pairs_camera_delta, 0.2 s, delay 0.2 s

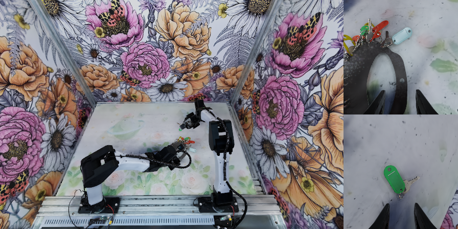R 103 67 1053, -50 33 80, -49 -87 6, 33. L 37 262 887, 57 12 81, 57 66 -50, 40. Camera 885, 0 -65 -76

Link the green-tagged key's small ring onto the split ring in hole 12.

R: position x=+0 y=+6 z=+11 rotation rx=+0.5 ry=-0.1 rz=+0.7 grip=-22 | L: position x=+6 y=+6 z=+12 rotation rx=+0.0 ry=+0.1 rz=+0.0 grip=-1
